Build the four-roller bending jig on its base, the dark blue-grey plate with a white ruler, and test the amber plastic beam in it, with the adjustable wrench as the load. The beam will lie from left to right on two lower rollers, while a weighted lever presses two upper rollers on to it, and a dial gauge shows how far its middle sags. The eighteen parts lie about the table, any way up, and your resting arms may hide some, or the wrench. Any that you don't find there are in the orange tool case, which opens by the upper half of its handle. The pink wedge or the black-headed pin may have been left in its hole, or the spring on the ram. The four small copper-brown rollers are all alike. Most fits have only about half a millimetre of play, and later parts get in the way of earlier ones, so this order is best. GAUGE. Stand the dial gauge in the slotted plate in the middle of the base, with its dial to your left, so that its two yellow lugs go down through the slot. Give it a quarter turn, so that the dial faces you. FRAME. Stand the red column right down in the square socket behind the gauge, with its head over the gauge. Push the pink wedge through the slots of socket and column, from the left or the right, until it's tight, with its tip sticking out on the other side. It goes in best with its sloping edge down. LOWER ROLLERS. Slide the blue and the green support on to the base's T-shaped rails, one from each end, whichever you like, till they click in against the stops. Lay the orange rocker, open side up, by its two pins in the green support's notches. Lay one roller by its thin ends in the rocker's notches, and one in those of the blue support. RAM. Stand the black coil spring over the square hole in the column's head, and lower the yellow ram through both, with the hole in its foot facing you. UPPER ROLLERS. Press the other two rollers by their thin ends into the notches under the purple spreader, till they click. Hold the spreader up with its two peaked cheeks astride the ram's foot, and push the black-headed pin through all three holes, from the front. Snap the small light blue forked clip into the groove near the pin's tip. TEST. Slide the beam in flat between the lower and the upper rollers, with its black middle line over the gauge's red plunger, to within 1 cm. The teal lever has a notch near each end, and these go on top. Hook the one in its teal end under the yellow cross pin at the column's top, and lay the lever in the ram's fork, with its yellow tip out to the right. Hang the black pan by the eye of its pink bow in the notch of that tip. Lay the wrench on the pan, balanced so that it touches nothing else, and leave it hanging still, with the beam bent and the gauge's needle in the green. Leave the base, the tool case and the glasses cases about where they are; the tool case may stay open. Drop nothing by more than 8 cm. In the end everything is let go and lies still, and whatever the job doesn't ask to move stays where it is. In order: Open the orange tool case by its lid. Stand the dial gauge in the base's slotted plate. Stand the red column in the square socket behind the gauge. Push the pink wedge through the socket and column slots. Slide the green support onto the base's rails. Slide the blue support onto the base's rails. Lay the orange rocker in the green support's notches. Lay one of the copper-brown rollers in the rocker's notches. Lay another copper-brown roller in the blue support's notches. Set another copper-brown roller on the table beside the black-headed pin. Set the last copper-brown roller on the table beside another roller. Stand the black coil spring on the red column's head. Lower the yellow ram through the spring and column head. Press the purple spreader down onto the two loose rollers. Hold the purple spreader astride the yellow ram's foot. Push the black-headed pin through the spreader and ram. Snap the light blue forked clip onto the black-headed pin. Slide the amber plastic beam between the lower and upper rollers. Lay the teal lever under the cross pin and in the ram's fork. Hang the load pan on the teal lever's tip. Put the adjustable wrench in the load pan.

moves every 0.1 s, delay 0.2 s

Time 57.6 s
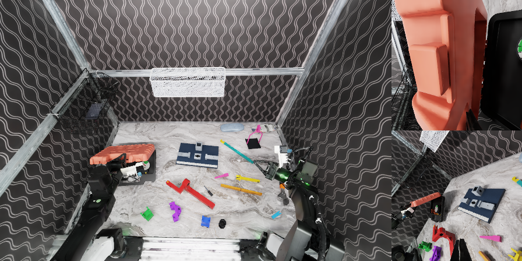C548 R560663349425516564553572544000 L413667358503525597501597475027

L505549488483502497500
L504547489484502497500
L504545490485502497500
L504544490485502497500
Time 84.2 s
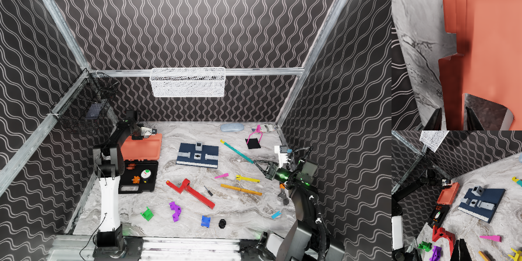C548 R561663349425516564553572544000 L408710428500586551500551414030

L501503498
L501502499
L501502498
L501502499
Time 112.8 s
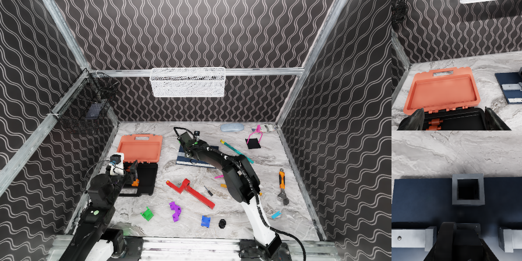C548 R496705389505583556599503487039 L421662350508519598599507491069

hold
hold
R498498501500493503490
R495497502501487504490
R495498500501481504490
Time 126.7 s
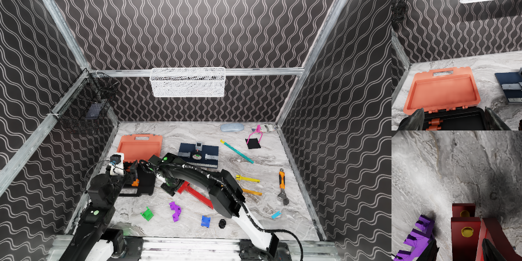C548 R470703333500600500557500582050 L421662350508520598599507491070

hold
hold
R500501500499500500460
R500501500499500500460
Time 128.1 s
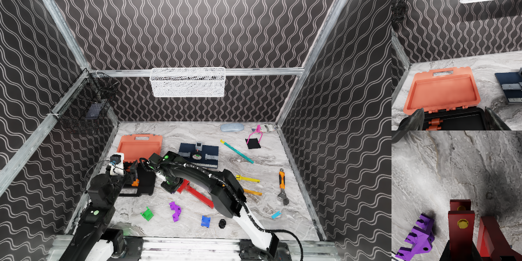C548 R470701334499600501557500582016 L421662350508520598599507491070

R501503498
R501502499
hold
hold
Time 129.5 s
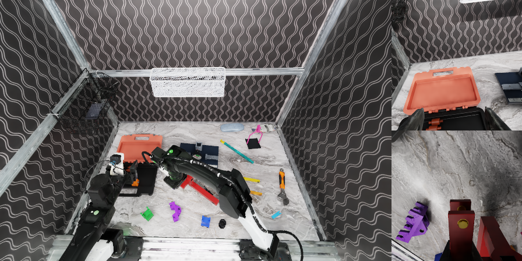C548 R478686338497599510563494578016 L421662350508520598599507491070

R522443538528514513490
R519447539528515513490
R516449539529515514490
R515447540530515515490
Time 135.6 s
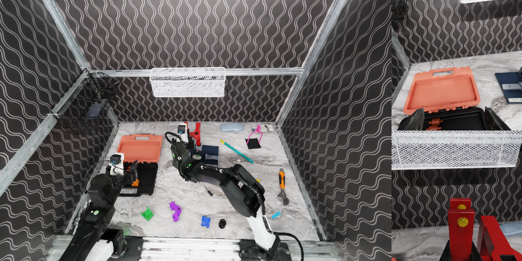C548 R485655391512499599599500488016 L421662350508520598599507491070

R499504499
R499505499
R498506500
R498507500
R498508500499500498490
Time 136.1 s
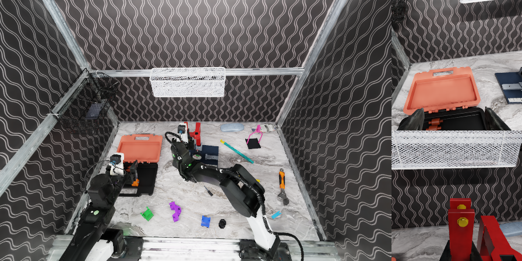C548 R485655391512499599599500487016 L421662350508520598599507491070

R498509500
R497510501
R497511501
R497511501
R497511501
R497511501
R497511501
R497511501
R497511501
R497511501
R497509501
R498505500
R499502500
R499502499
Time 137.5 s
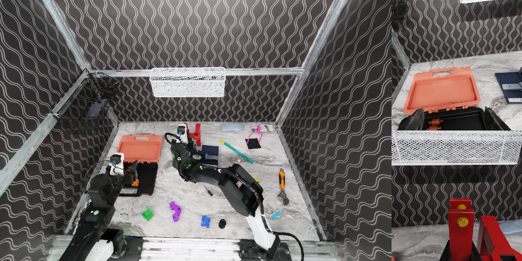C548 R485657391513499599599498487016 L421662350508520598599507491070

R499502499
R499502500
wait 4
R499503499
R499505500499499499490
R500507500
R500510500498499499490
R500513500
R501516500497500498490
R501516500497500498490
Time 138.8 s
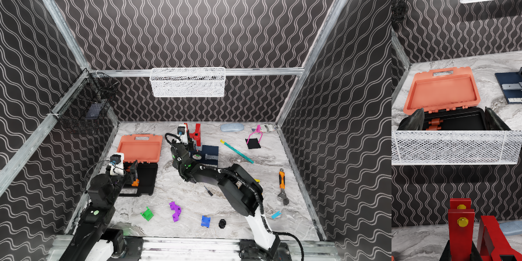C548 R485658391513499599599498487016 L421662350508520598599507491070

R501518500496500498490
R501518500496500498490
R501517500496500498490
R501519500496500497490
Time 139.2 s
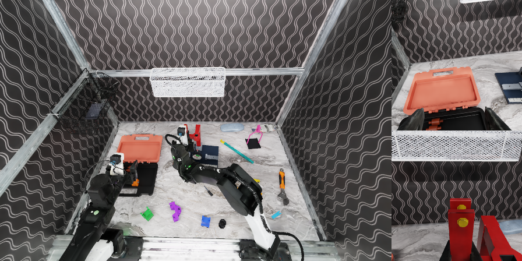C548 R485660391512499599599498488016 L421662350508520598599507491070

R501521500496500497490
R502522500495500496490
R502521500495500496490
R503523500495500496490
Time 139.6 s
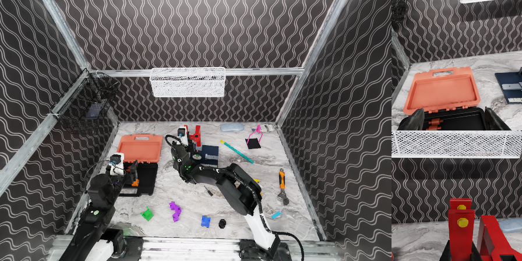C548 R485661392512500599599498488016 L421662350508520598599507491070

R503526500495500496490
R503528500495500496490
R503527501494500496490
R503528501494500496490
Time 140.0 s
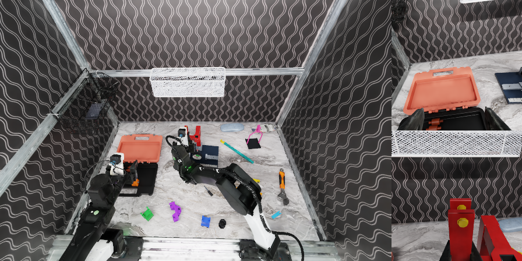C548 R485663391512500599599498488016 L421662350508520598599507491070

R503529501494500496490
R503528501495500496490
R503528500495500495490
R503527500495500495490
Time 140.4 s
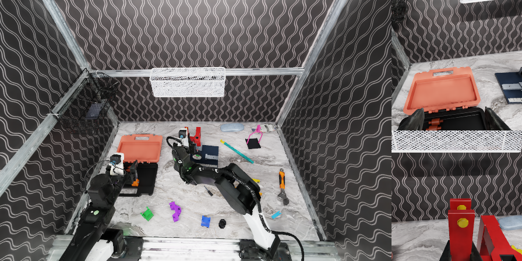C548 R485665391512500599599499488016 L421662350508520598599507491070

R503525500495500495490
R503525501494500495490
R503524501494500495490
R503525501494500495490
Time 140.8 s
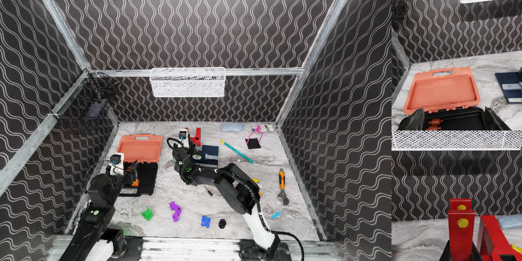C548 R486666391512500599599499488016 L421662350508520598599507491070

R503524501494500495490
R503525501494501495490
R503524501494501495490
R503524501494501495490
R500510499497500497490
R497497496499499500490
R497498497499499500531
R498498497499499500531
R498498497499499500525
R498494498
R499494498
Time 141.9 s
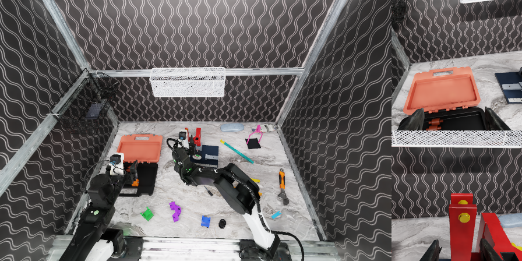C548 R485667391512501599599498488046 L421662350508520598599507491070

R499494498
R500493496501500500500
R500492494
R501488489500501500500
R502484484
R507480476 L506504500498502502500
R512475471500503502500 L512508500496503504500
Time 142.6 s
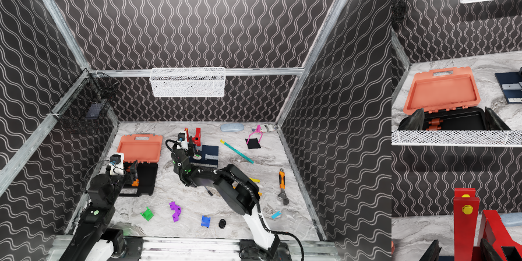C548 R484668388511503599599496489046 L421662350508520598599507491070

R523473469500504503500 L523513501493506506495
R532473469500504504500 L532517502490509508495
R536477472500505504500 L531516503490508508500
R539482475498505503500 L530513503491508509495
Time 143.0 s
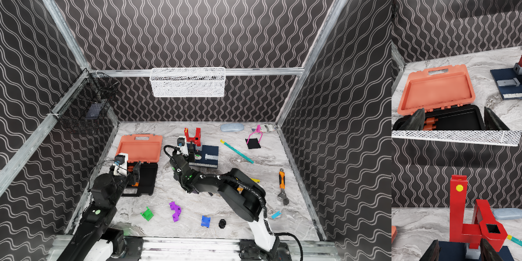C548 R487667378511506599599492490046 L428666350514525596598510483065

R538486475497505502500 L531512503491508508495
R541489474496504501500 L533512503491509508500
R532489480498504502500 L525508502493507507500
R531490483498504502500 L522508501494506507495
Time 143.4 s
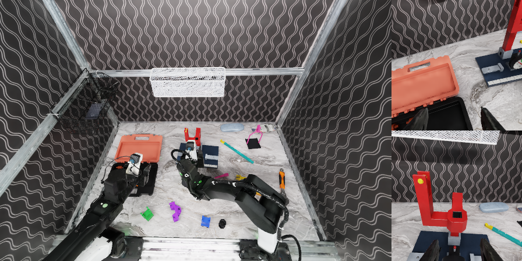C548 R500665369514512598599491487046 L440672351523538589594515469061

R531492484498504501500 L522508501494507507495
R536494482497504500500 L528509502493508507500
R538491482497504501500 L529511502492509507500
R538490483497504501500 L530512500492509507495
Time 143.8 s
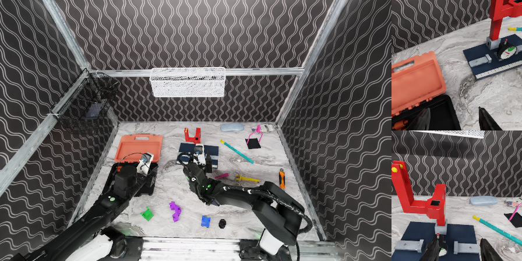C548 R509666363516517597598488486046 L449676351528546584590518460056

R538492483496504500500 L529512500492509507495
R537495484495504500500 L530512500492510507500
R537497484495503499500 L530513500492510507500
R538497485494503499500 L530513499492510507495
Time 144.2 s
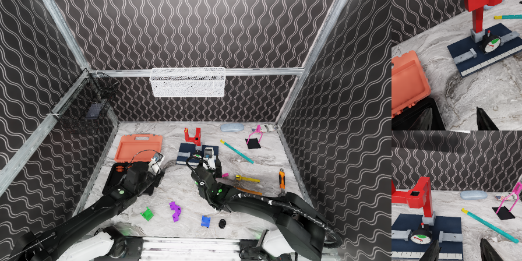C548 R518665357518521596598487485046 L457679351532554578585519451052

R538498486494502499500 L531514498491511507495
R537497487494502499500 L530514497491511507500
R537499487493502499500 L531514497491511507500
R536500488493502498500 L531515496490511507495
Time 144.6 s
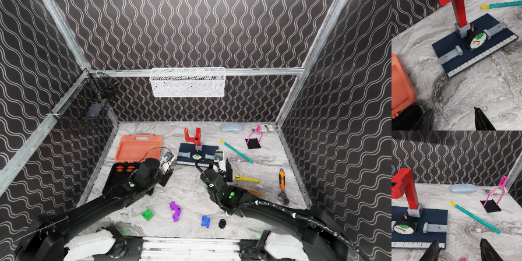C548 R529665352520526594597485484046 L466682352535562570579521442047

R536500490493502498500 L531516496490511507495
R535500491493501498500 L530517495490511508500
R534499491493501498500 L530518494490512508500
R532498494493500499500 L529518494489512508500
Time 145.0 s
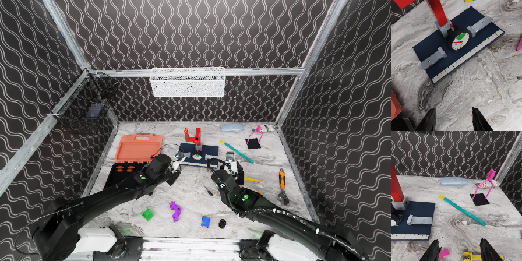C548 R540665348523533592597482482046 L476686352538569562572520434042

R530497497494500498500 L529518494489512508500
R529497499494500498500 L528518493489512508500
R527497499494499498500 L528519492489512508500
R523496501495499498500 L527520491488512509500
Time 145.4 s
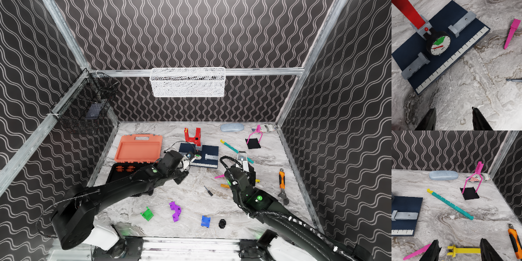C548 R551665347526539589596481480046 L485689353539576552564519425042

R519493503497500499500 L527521491488512509500
R516491505 L527521490488512509500
R516488507500500500500 L526521489488512509500
R515485507501501500500 L530523489486513510500
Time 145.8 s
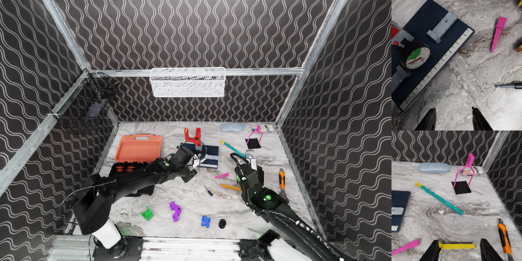C548 R559667347529545584595478479046 L496693353538583540554515417042

R512483507503502500500 L534525489485515511500
R509480507504501500500 L532525488485514511500
R505480507505501501500 L529526486485514512500
R503480506505500501500 L525525485485513512500
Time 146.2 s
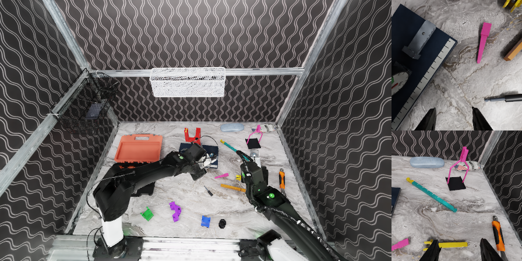C548 R563668347531547583595477478046 L508697355537589528543511410042

R500481506505500501500 L521522486486512511500
R501481505505500501500 L515521485487510509500
R501481505505500501500 L510520485489509509500
R501481505505500501500 L508518486490507508500
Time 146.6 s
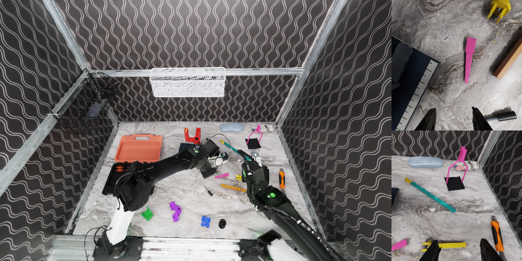C548 R564668348531548582595477478046 L517700355534592519535507406042

R501483504505500501500 L507517487491507507500
R501488503504500500500 L503516486492506506500
R500493502 L501515487493505505500
R500495502 L502514489494504505500
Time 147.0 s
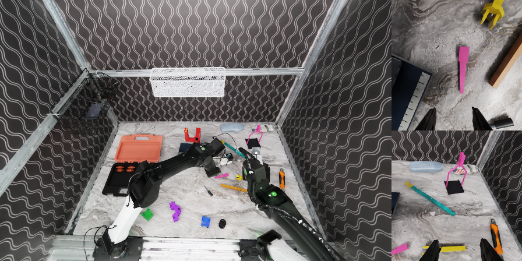C548 R564664349531546584595478477046 L521702355532594514530504405042

R500496501 L505513491495503504500
R500497501 L506513492495503503500
R500498500 L504514490495503503500
L501514490495503504500
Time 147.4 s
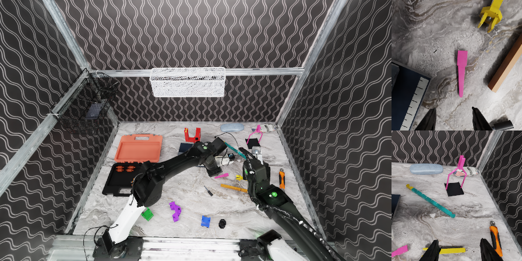C548 R564663349530544584595478477046 L523702356532594513529504404042

L499513489495503504500
L499513489495503504500
L498513488495503504500
L499513489495503503500
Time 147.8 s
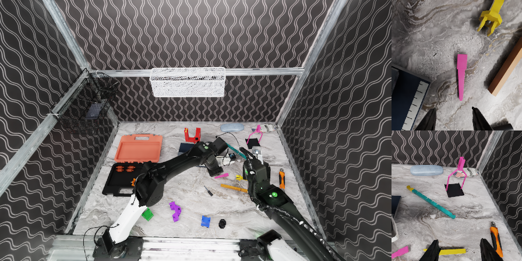C548 R564663349530544585595478477046 L524702356532594513528504404042

L498512490496502503500
L498508493497501502500
L499503497
hold
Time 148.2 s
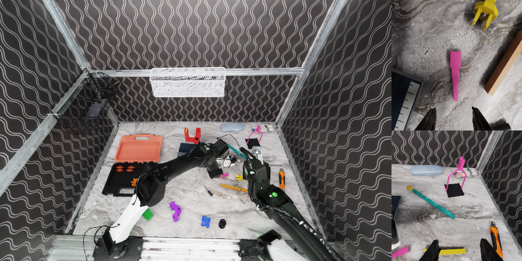C548 R564663349530544585595478477046 L524705354529595509526501404042

hold
hold
hold
hold
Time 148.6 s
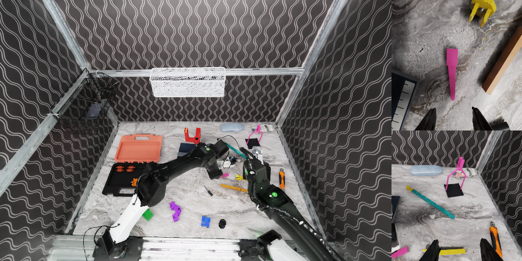C548 R564663349531544585595478477046 L523705353529595508526500403042

hold
L500502503
L501504505502500500500
L501504504
L501506505
L501508505
L501508505
L501511504
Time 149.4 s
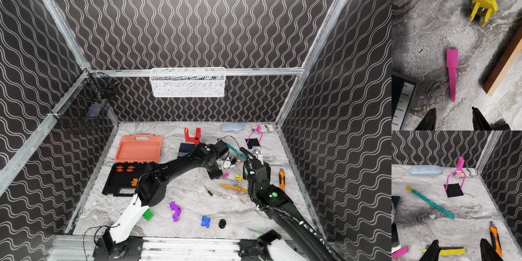C548 R564663349531544585595478477046 L524706354529595509526501403042

L500513503
L500513503
L499514502
L499515502
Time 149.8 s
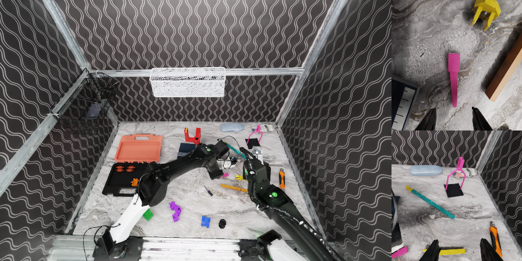C548 R564663349531544585595478477046 L525708354530595509526501403042

L498514501
L498515501
L498516501
L499516501
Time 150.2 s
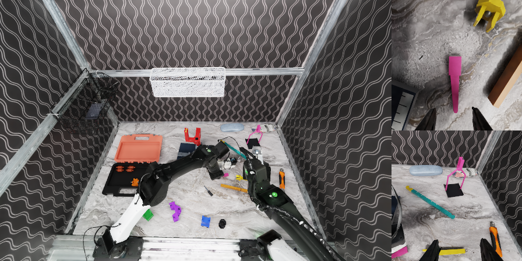C548 R564663349531544585595478477046 L525710354530595509526501403042

L498516501
L498517500
L498515500
L498516500
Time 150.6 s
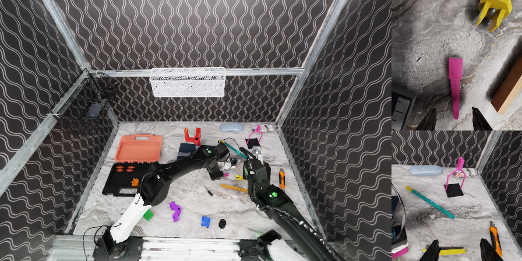C548 R564663349531544585595478477046 L526712355530595509526501403042

L498516499
L498514499
L498511499
L498509499
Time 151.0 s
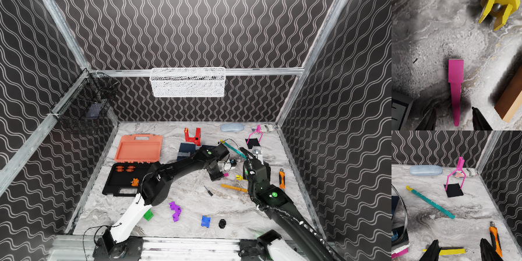C548 R564663349531544585595478477046 L526715355530595509526501403042

L498507499
L497507499
L497507499
L497506499
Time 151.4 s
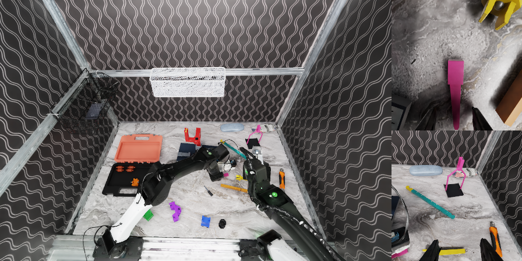C548 R564663349531544585595478477046 L526715355530595509526501403042

L498503500
hold
hold
L499502500500499501460
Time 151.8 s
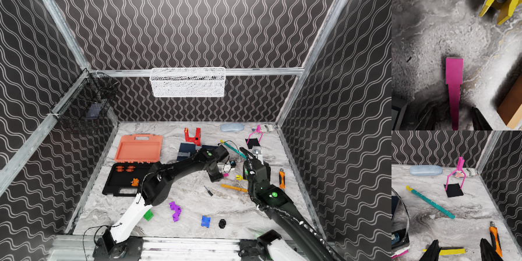C548 R564663349531544585595478477046 L526717354529595509526501403042

L499502500500499501460
L499502501500499501480
L498502501500499501493
L498502501500499501493
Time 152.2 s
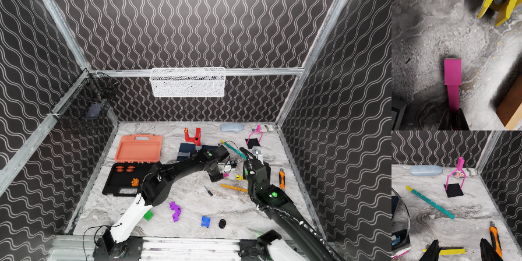C548 R564663349531544585595478477046 L526717354529595509526502403008

L498502501500499501493
L498502501
L499502500
L499501500
hold
L499501500
L499501500
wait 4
R496499501501497498500 L498497499499500500493
R492497501502494495500 L498492498
R486497500503488490500 L496480497498503498493
R479497499504483486500 L494468496498505496493
R477500499504482484500 L487457493497509491493
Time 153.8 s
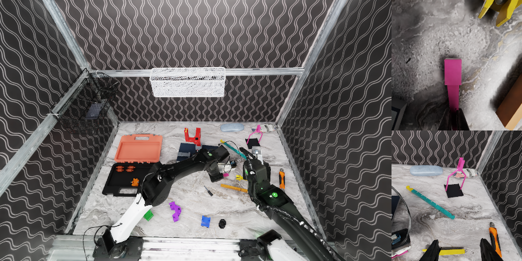C548 R563662349529542586595476480046 L526717354529595509526501404008

R477499500504482484500 L480446491497512487493
R479499501504483486500 L478439490498513484493
R481499501504485487500 L483433492500513480493
R481499500504485489500 L488434491501514478493
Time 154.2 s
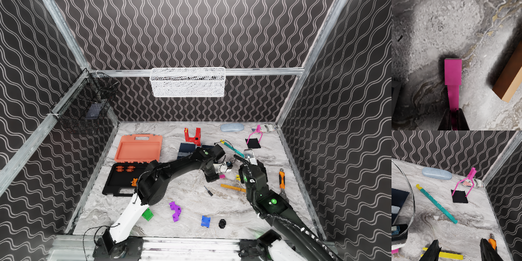C548 R557662348520536591593463494046 L517713352529596502522495402008

R481500500503486489500 L488439488500514479493
R482500500503486490500 L487443488500514479493
R481500500503486490500 L485445488500514479493
R481501499503486490500 L483445487500514480493
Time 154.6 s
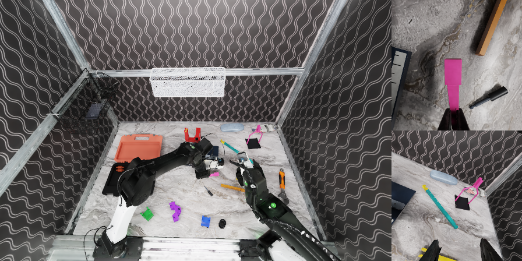C548 R553661348512532594588453504046 L508702350541591495512489401008

R481501499503485490500 L483443486500514480493
R481501499503485490500 L482444484500514480493
R479501498504484489500 L478443481499514480493
R476502497504483487500 L475443480498514479493
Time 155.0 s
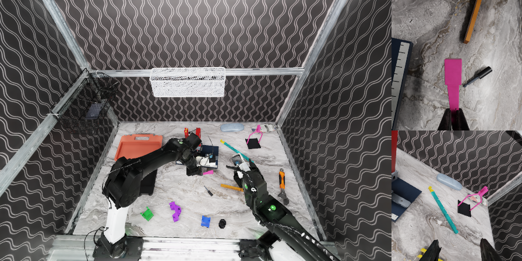C548 R549661347506530595583446512046 L501694349549587489504485401008

R476502497504483487500 L476444481499513480493
R474501497504481486500 L477445482499512480493
R472500496505478484500 L478447481500511481493
R469501495505476482500 L484453484501509483493
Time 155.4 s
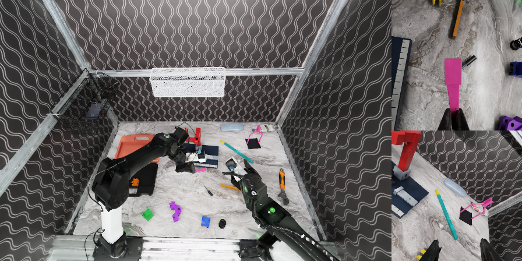C548 R544662347496528596573436522046 L492685348557580483496482402008

R468502494506475481500 L490459488502507486493
R467502494506474481500 L498465488503506488493
R467503494506474481500 L503469489503505489493
R467503493506474481500 L505469491504504489493
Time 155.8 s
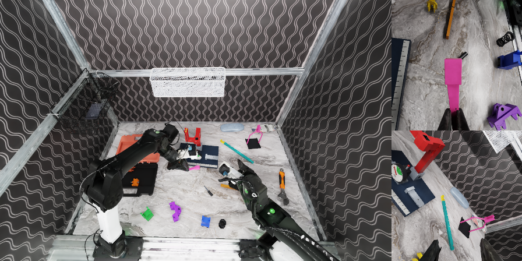C548 R537662345482527594556424533046 L486681347561576479491480402008

R467503493506474481500 L505469493504503489493
R467503493506474481500 L505469493504503490493
R467501493506474481500 L504469493504503490493
R467498493507474481496 L504472494504503491493
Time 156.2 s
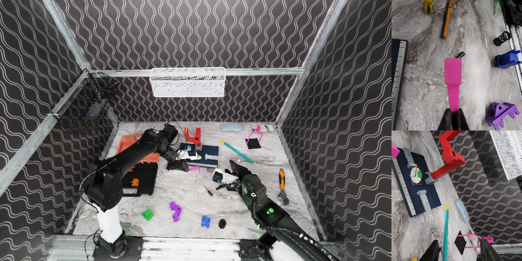C548 R529664344467530589533415541046 L486680346562575478490480403008

R467493493507474482500 L503479496503502493493
R467494492507473482500 L502489499502501495493
R467497490506473482500 L501497501
R467500489505473481500
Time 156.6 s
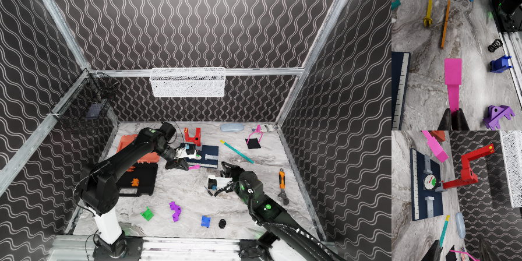C548 R520663343453534581505409542043 L487673345567571479486484402008

R468502488505473481500 L500502501
R469501489505473481500 L500502500
R471502489505474481500 L500502500
R478503490504480486500 L500502500
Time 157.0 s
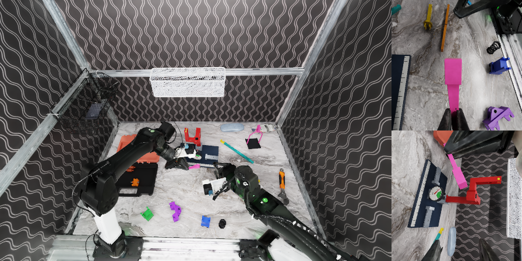C548 R512663342443541571480409537043 L487672345568570478486484402008

R480503490503481488500 L500502500
R482503490502483489500 L500502500
R482502492502484490500 L500502500
R483501492502485491500 L500502500
